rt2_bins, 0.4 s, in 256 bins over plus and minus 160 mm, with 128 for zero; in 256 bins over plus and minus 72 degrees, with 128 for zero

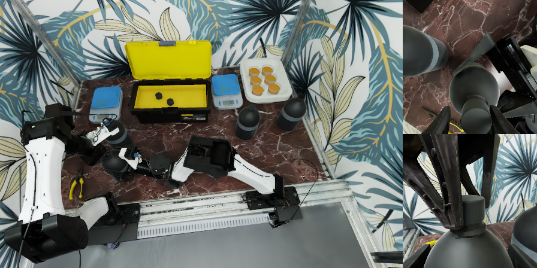R 173 277 137, 29 94 20, 96 -29 -1, 87. L 175 287 194, 22 -25 -94, -78 -63 -1, 44. Camera -181 -28 852, 51 -4 -86, -10 -99 -2

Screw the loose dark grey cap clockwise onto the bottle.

0 128 128 128 128 128 128 24 128 128 128 129 130 129 130
